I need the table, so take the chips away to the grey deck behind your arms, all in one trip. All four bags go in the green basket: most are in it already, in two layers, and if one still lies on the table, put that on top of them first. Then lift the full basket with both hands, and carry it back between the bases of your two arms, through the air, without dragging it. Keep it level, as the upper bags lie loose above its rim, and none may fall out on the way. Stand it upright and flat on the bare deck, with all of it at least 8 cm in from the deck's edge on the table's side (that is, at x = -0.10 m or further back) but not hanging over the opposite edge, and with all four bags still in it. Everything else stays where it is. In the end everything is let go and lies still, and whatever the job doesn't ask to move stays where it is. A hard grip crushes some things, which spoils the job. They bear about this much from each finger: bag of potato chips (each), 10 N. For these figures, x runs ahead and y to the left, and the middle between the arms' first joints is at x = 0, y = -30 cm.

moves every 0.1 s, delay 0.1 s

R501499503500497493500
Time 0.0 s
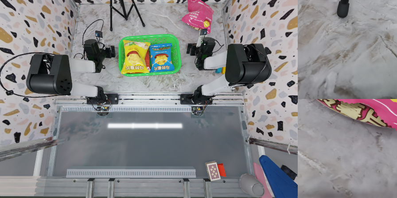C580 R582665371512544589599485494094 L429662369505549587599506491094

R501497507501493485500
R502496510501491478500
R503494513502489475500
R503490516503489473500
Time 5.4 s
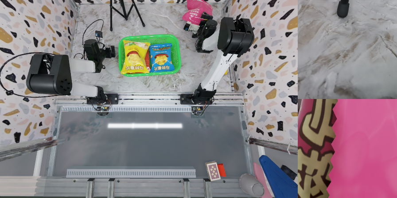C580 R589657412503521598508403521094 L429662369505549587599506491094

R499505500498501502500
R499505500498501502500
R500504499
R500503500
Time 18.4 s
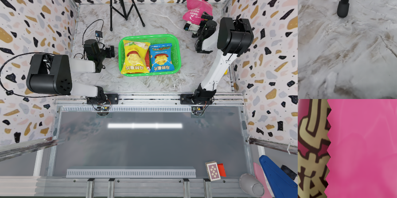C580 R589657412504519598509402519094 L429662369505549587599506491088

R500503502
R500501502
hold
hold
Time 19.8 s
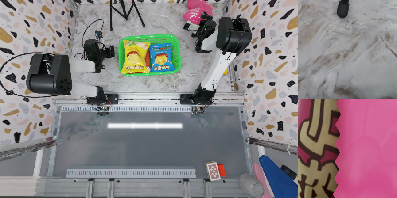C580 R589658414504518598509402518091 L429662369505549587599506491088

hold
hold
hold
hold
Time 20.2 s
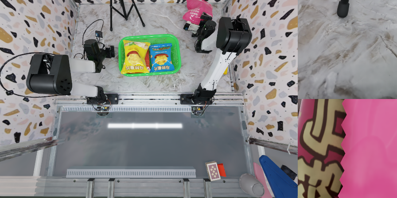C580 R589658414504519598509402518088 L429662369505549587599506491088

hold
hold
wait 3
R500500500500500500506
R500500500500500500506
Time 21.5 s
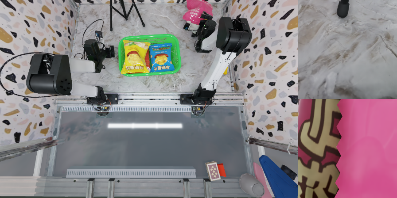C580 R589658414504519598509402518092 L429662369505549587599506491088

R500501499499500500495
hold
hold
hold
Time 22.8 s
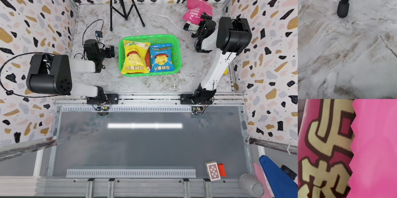C580 R589659414504520598509402520093 L429662369505549587599506491088

R500497500
R500497500501500500495
R500497500501500500495
R500498500501500500495
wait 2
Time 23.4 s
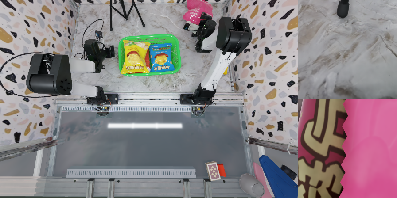C580 R589659414504520598509402519087 L429662369505549587599506491088

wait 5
R500498499
R500496499
R500492498
R500488497
R500488498
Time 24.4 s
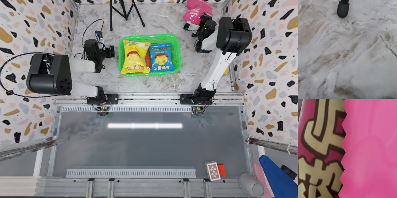C580 R589658413504520598509402519087 L429662369505549587599506491088

R500491500
R500496500
hold
hold
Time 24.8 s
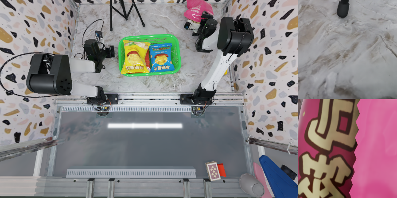C580 R589655413504518598509402518087 L429662369505549587599506491088

R500503500 L500500500500500500506
R500505501 L500500500500500500506
R500505501
R500507502500500500508
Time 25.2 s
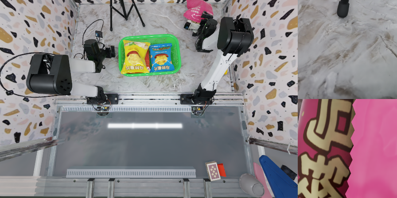C580 R589656413504519598509402519087 L429662369505549587599506491093

R500509502500500500508
R500509503500500500505 L500500500500500500493
R500510504 L500500500500500500493
R500510504
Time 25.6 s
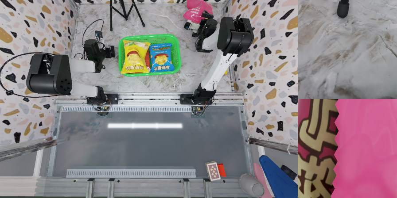C580 R589656413504519598509402519094 L429662369505549587599506491087

R500509504
R500507504
R500506504
R500505504
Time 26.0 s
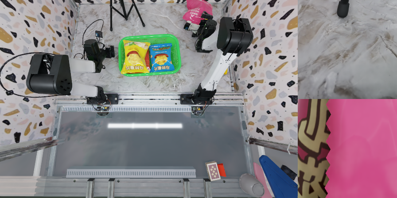C580 R589657413504519598509402519094 L429662369505549587599506491087

R500503503
hold
hold
hold
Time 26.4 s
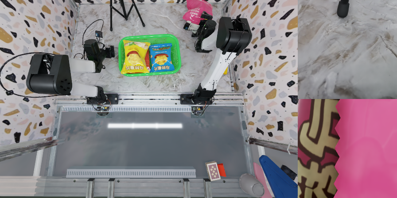C580 R589658414504518598509402518094 L429662369505549587599506491087

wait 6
R500502500
R500502500499500500492
R500502500499500500492
R500501499499500500495
hold
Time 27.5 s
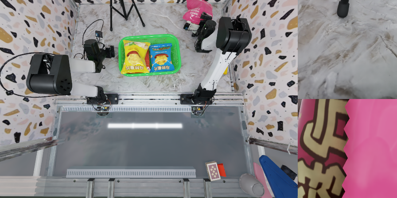C580 R589658414504519598509402518087 L429662369505549587599506491087

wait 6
R500500500500500500506
R500500500500500500506
hold
hold
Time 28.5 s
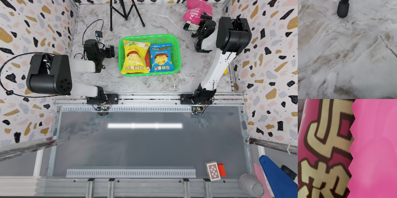C580 R589659414504520598509402519092 L429662369505549587599506491087

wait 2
R500498500501500500493
R500498500501500500493
R500499500500500500495
hold
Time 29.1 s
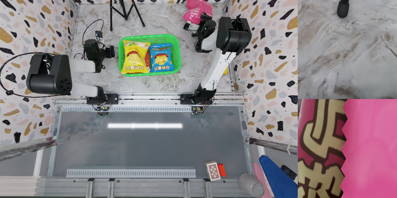C580 R589659414504519598509402519086 L429662369505549587599506491087

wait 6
R500500500500500500506
R500500500500500500506
hold
hold
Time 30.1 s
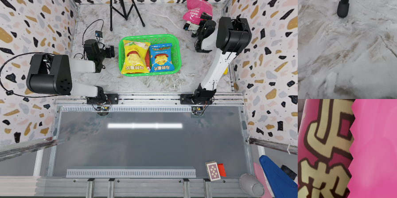C580 R589659414504520598509402519091 L429662369505549587599506491087

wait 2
R500499500501500500492
R500499500501500500492
R500499500500500500495
hold
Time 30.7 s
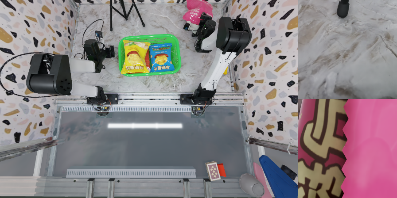C580 R589659414504519598509402519084 L429662369505549587599506491087

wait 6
R500500500500500500506
R500500500500500500506
hold
hold
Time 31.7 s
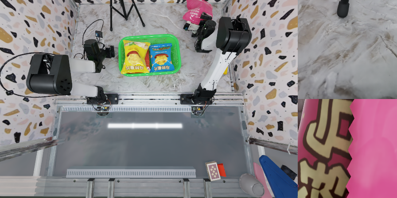C580 R589659414504520598509402519089 L429662369505549587599506491087

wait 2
R500499500501500500493
R500499500500500500493
R500500500500500500495
hold
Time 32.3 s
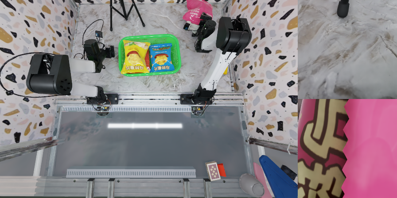C580 R589659414504519598509402519084 L429662369505549587599506491087

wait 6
R500500500500500500506
R500500500500500500506
hold
hold
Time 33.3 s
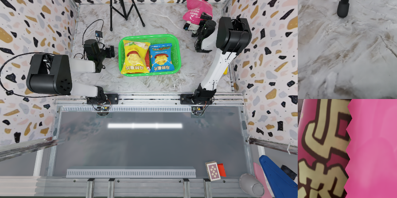C580 R589659414504520598509402519088 L429662369505549587599506491087

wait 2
R500499500500500500493
R500499500500500500493
R500500500500500500495
hold
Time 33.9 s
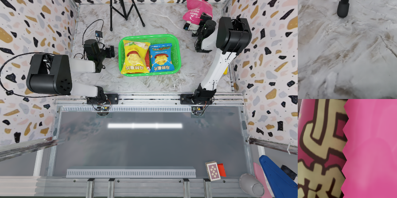C580 R589659414504519598509402519083 L429662369505549587599506491087

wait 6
R500499499
R500497499
R500494498
R500492498
R500492498
R500493498
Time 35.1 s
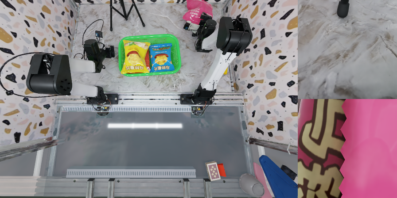C580 R589658414504521598509403520083 L429662369505549587599506491087

R500494498
R500494499
R500494499
R500494499
R500494499
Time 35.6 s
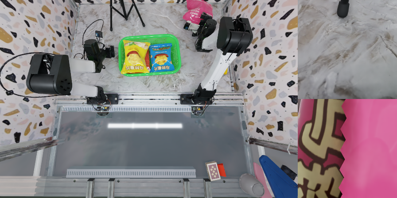C580 R589658414504521598510403521083 L429662369505549587599506491087

R500494500
R501495500
R500495501
R500495501
R501495501
R501496501
R501496501
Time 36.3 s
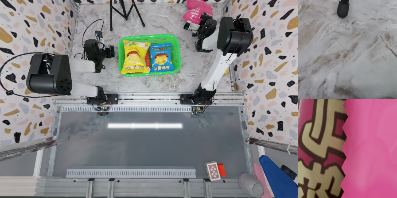C580 R589657413504521598510403521083 L429662369505549587599506491087

R500497501
R500497501
R500498501
hold
hold
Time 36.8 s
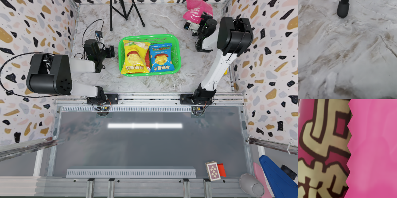C580 R589657414504520598509402520083 L429662369505549587599506491087

hold
hold
hold
hold
R500504500500500500507
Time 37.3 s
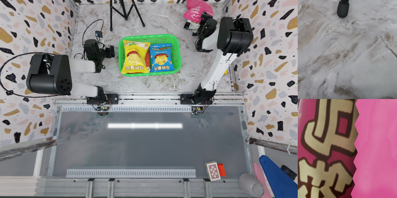C580 R589656414504519598509402519083 L429662369505549587599506491087

R500507501500500500507
R500508501
R500512501
R500516501497500500500
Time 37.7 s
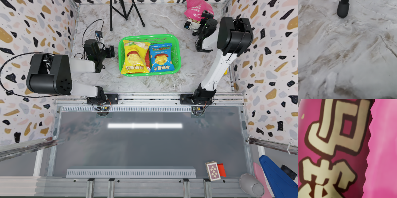C580 R589654414504516599509402516089 L429662369505549587599506491087

R500517501496500500500
R500518501496500500500
R500519501495500500500
R500519501495500500500
R500519501495499500500
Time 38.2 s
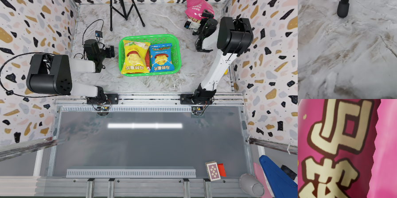C580 R589654414504515599509402515089 L429662369505549587599506491087

R500518500495499500500
R500514499496500500500
R499509499
R500504500
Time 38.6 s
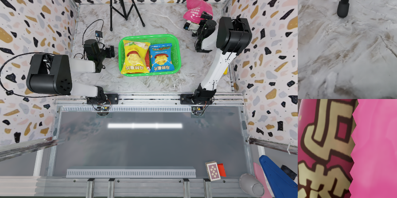C580 R589658414504518598509402518089 L429662369505549587599506491087

R501502500
hold
hold
hold
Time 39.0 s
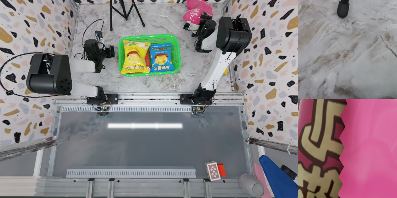C580 R589658414504519598509402519089 L429662369505549587599506491087

R500501500500500500492
R500501500500500500492
R500500500500500500494
hold
hold
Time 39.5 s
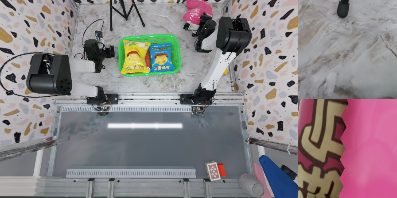C580 R589658414504519598509402519082 L429662369505549587599506491087

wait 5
R500500499500500501506
R500500499500500501506
hold
hold
hold
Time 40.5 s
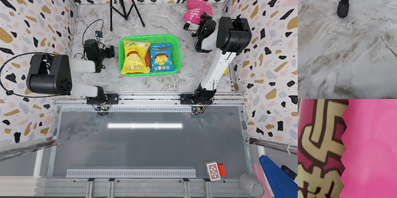C580 R589658414504519598509402519087 L429662369505549587599506491087

hold
R500500499500500500492
R500501499500500500492
R500500499500500500495
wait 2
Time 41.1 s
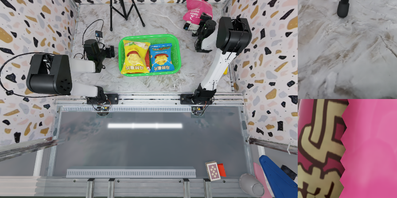C580 R589658414504519598509402519082 L429662369505549587599506491087

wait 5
R500499499
R500497497
R500495492
R500493488
R500491488
R500490491
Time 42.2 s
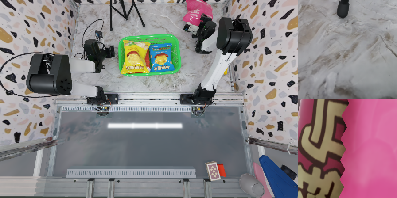C580 R589658411504520598509402519082 L429662369505549587599506491087

R500489493
R500489493
R500487493
R501486493
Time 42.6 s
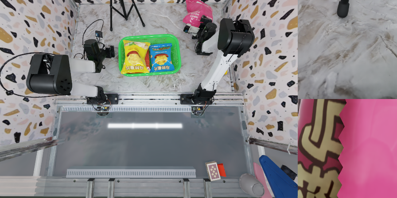C580 R588658408503521598509403521082 L429662369505549587599506491087

R501486495
R501487498
R501487500
R501487501
